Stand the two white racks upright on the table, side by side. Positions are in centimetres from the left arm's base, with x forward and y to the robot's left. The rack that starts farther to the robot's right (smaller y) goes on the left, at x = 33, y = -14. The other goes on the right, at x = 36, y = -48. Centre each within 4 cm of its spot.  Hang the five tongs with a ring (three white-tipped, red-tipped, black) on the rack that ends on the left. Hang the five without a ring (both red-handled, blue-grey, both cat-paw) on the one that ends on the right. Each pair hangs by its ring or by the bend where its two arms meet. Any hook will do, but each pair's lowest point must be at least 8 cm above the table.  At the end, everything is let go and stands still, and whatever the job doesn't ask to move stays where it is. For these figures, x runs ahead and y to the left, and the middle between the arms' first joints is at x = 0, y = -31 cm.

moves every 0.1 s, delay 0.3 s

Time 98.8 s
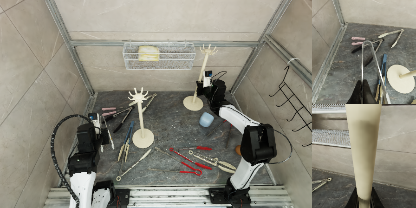C550 R567653424476519595597500524018 L433661344488556582599500515003

R500495500
R494490490502500502490
R488486480503499503490
R479480458503498505490
R475469440504498506490
R477461427505498507490
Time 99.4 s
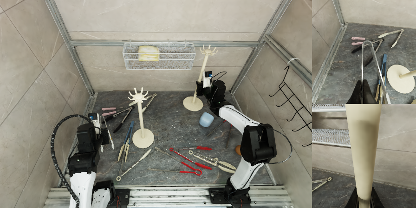C550 R566654424476519595597500524018 L433661344488556582599500515003

R483458423506499506490
R493472423505501504490
R501492425502503501490
R510517434499504496490
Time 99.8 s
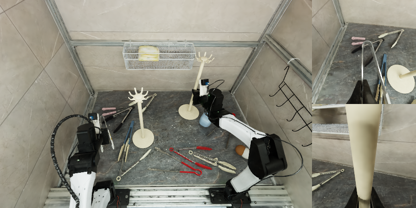C550 R558655409471521593596504528018 L433661344488556582599500515003

R515533442498505493490
R515547465497505493490
R513553483498505493490
R509549498501505496490
